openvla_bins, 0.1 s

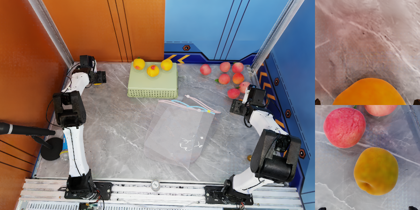R 425 13 973, 19 -8 98, 96 25 -16, 77. L -360 -156 1147, -4 -5 100, 100 -9 4, 87. Camera 933, -1 -51 -86

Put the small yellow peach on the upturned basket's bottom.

129 128 130 128 128 128 216 128 128 128 128 128 128 237
